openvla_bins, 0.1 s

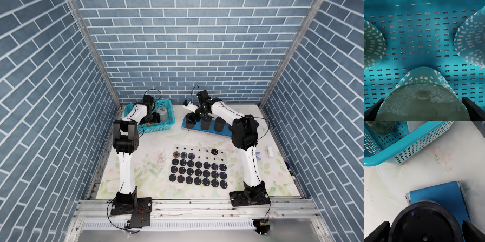R 60 -24 1007, -53 31 79, 45 -69 57, 84. L -221 8 1049, -4 35 94, 99 -11 9, 89. Camera 883, -1 -63 -78

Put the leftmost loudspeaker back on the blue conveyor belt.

128 122 120 132 126 129 238 128 121 120 133 129 127 255
